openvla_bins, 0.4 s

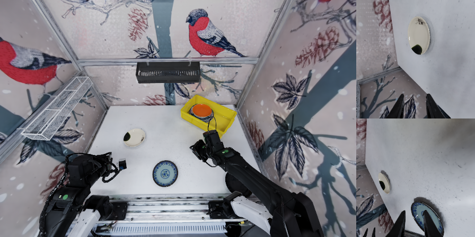R 83 173 710, -50 12 86, 55 81 21, 26. L -351 195 649, 0 -26 96, 0 96 26, 30. Camera 795, -1 -64 -77

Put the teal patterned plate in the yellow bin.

108 169 115 130 120 123 72 128 128 128 128 128 128 85
